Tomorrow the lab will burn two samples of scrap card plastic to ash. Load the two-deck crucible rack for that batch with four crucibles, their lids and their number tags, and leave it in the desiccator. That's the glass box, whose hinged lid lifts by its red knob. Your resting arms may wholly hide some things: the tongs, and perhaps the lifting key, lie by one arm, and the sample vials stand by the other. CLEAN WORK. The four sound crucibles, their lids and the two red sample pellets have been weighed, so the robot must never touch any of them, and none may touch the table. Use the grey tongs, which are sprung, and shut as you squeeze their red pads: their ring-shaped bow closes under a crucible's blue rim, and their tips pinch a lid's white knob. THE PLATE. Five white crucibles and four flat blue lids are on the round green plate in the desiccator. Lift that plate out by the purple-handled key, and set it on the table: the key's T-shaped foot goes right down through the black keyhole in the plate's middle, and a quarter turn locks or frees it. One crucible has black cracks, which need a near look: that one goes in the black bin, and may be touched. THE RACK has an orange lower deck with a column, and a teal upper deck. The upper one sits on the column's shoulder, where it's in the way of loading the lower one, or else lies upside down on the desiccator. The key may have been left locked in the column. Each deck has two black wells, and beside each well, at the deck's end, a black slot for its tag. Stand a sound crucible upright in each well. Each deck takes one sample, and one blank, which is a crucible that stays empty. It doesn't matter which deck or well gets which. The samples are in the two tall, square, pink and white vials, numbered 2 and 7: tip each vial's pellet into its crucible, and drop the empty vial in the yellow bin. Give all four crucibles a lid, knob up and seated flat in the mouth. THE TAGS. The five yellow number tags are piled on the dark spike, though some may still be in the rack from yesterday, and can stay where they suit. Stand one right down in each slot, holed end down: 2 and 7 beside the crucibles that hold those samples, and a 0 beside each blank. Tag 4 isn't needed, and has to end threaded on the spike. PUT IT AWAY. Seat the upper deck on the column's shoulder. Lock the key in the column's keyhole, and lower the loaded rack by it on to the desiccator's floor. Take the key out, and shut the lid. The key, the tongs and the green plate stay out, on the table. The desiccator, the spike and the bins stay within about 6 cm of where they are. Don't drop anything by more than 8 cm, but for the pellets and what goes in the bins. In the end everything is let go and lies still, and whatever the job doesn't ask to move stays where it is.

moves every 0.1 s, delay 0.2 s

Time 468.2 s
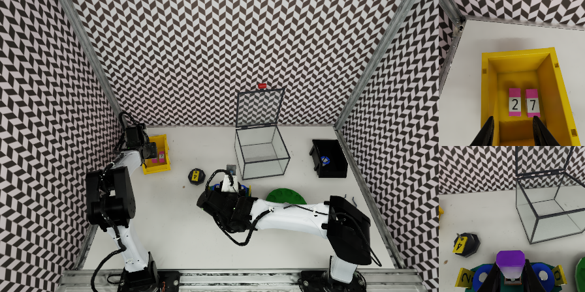C551 R510678355508538592600501491021 L422698407491572569599500513042

hold
hold
R500500500500491500490
R500500499501483500490
R499498498500476500490
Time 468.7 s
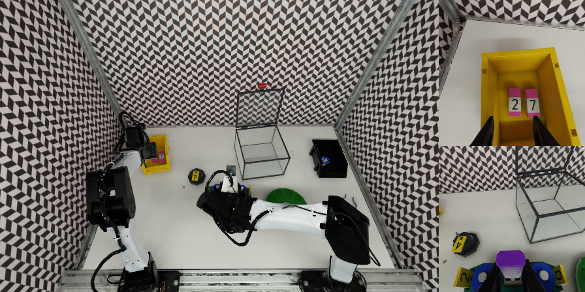C551 R510679355507538592600501492021 L422698407491572569599500513042

R496497500499472499490
R493497501499469497490
R491498500499468497490
R490498499500467496490
